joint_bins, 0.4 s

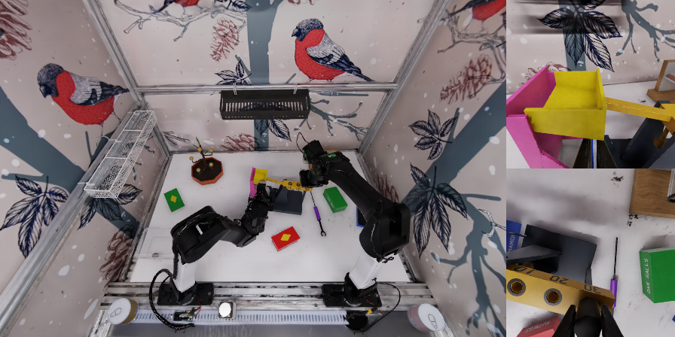R joints 20 102 95 -64 5 11, 385 -178 181, 33 4 -94, 13 -99 0, 21. L joints -51 111 45 60 -42 -4, 378 11 155, 99 -15 -7, -15 -99 0, 5. Camera -121 34 899, 64 2 -77, 1 -100 -2

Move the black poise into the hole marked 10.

128 132 151 108 128 128 28 128 128 128 128 128 128 12
